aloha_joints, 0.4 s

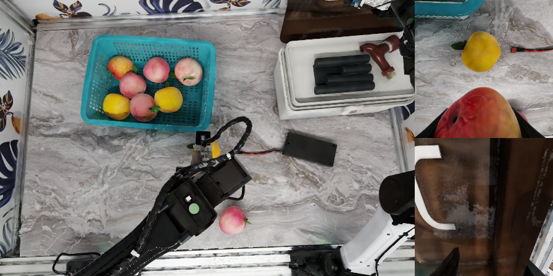R joints -11 129 123 -13 -11 -94, 656 -399 285, 94 1 -33, 33 1 94, 61. L joints -56 102 86 -63 -13 -49, 242 20 141, 27 -2 -96, -9 -100 0, 67. Camera 218 -2 787, 18 1 -98, -4 -100 -2
[-0.970, 1.781, 1.501, -1.102, -0.220, -0.854, 0.72, -0.186, 2.243, 2.143, -0.224, -0.200, -1.637, 0.65]

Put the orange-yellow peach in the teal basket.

[-0.970, 1.781, 1.501, -1.102, -0.220, -0.854, 0.28, -0.186, 2.248, 2.092, -0.219, -0.207, -1.642, 0.64]
